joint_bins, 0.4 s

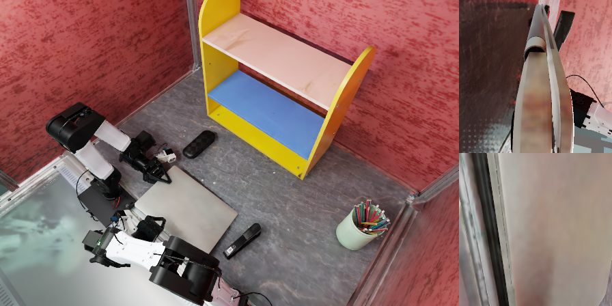R joints 110 106 76 -64 45 22, 6 35 106, 69 17 -71, 72 -9 68, 62. L joints 7 85 13 -16 79 -9, 152 156 60, 11 -97 -20, 15 -19 97, 15. Camera -75 -336 1007, 42 36 -84, 65 -76 0

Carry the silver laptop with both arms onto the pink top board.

134 166 157 118 163 136 186 157 150 142 63 127 183 0
